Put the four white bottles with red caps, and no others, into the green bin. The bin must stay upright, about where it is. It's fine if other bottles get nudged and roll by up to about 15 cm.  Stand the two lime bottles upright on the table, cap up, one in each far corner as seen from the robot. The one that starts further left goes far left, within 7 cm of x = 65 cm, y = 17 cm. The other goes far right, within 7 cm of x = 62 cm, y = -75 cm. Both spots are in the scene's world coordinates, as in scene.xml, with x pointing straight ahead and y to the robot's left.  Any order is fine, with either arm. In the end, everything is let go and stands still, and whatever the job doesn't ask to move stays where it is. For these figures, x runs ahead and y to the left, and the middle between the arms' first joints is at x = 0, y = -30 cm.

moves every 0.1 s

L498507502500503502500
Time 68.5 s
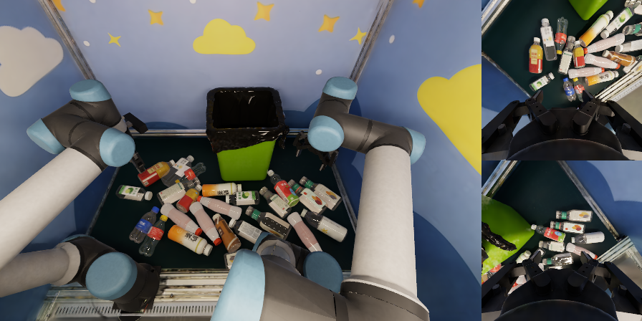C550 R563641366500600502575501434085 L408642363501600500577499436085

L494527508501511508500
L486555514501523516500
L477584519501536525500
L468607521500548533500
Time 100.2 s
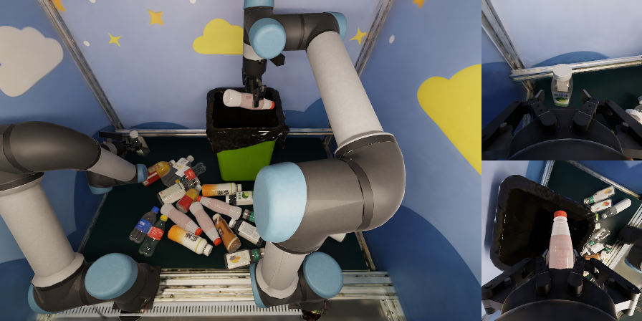C550 R512607409498600501541502409049 L365688435515558580598499483080

R498500503
hold
hold
hold
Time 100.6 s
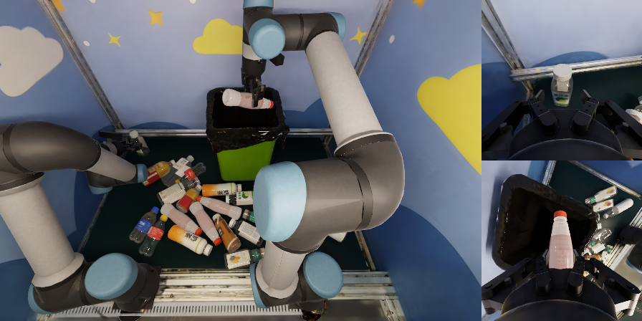C550 R511607410498600502541502409049 L365688435515558580598499483080

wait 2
R498521507496497500490
R493576525488490501490
R487647538478480503490
R488638535480482503490
R491612524484485503490
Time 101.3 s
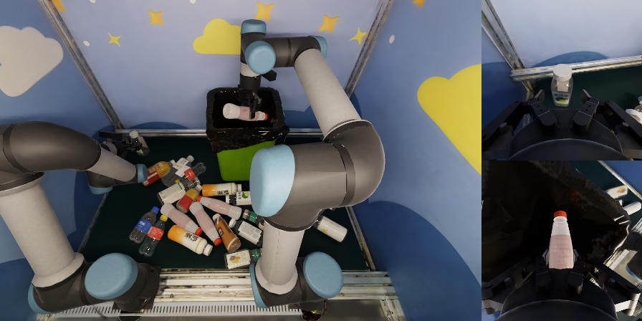C550 R509631417497599489551492415049 L365688435515558580598499483080

R490643516480482505490
R493611509484486504490
R492644502479482506490
R494612498484486505490
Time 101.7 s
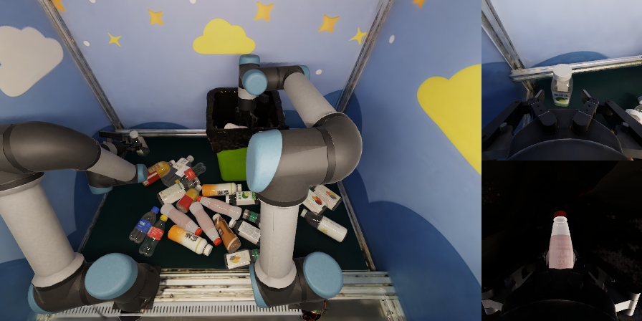C550 R507660421496597475563483424049 L365688435515558580598499483080

R495605493485488505490
R497573493489492503490
R499548494493495502490
R500528495496497501490
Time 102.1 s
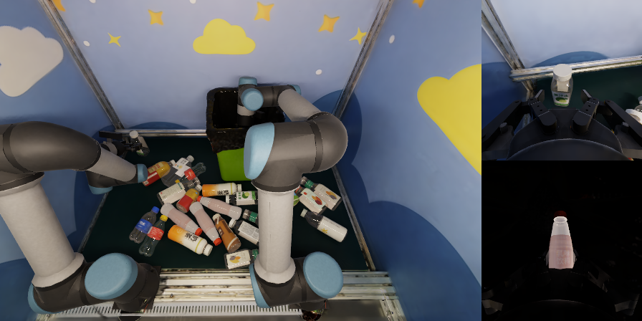C550 R506679420495594465569478431049 L365688435515558580598499483080

R500515496
R500508497
R500505497
R500503498
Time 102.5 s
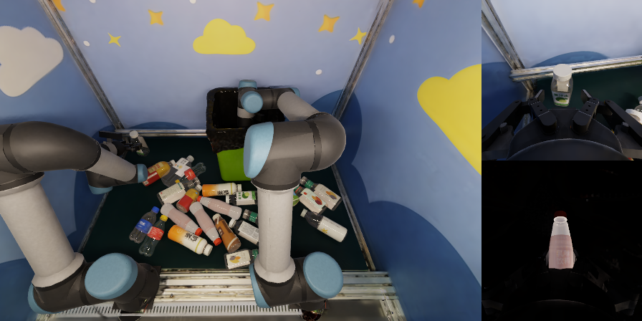C550 R506682419495593464570477432049 L365688435515558580598499483080

R500502498
hold
hold
hold
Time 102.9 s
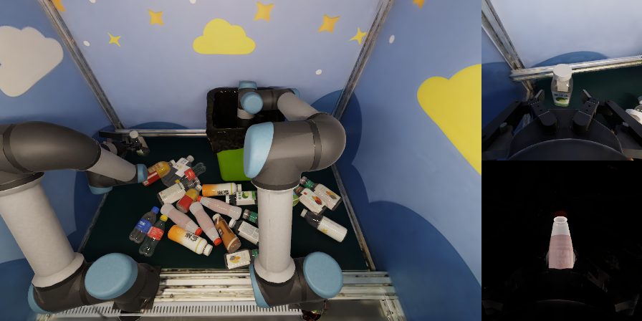C550 R506682419495593464570477432049 L365688435515558580598499483080

hold
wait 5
R500497501500500500522
R500496501500500500522
R500493501500500500522
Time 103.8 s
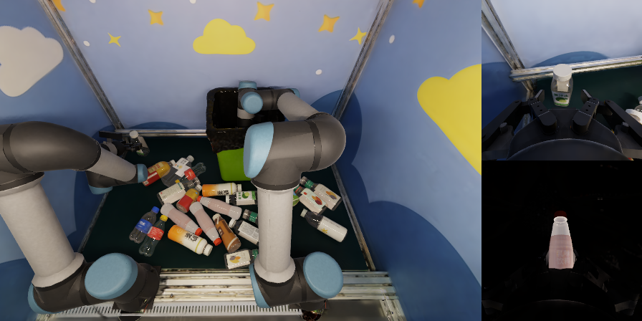C550 R506682419496593463570477432049 L365688435515558580598499483080

R500491501500500500522
R500492501500500500522
R500493501500500500508
R500495501
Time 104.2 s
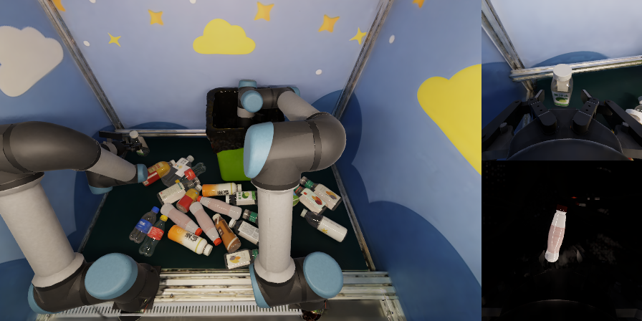C550 R506681419496593463570476433070 L365688435515558580598499483080

R500496501
R500497501
R500497501
R500498501
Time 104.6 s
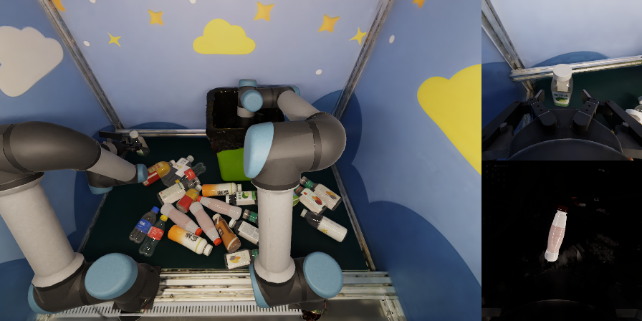C550 R506680419496593463570476433071 L365688435515558580598499483080

hold
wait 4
R495483500504500497500
R484440499515502491500
R470382492529505485500
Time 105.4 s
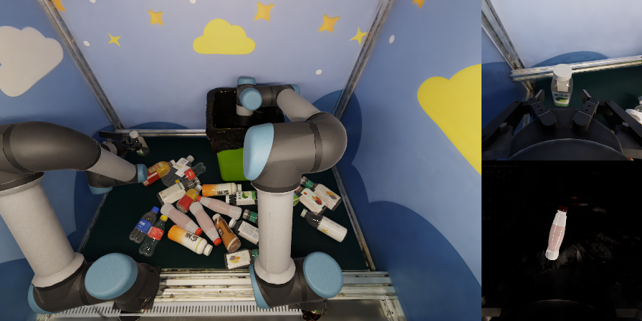C550 R504675419498594467569478431071 L365688435515558580598499483080

R472390492527504486500
R465351481537508485500
R474384482529506489500
R473367472533508491500
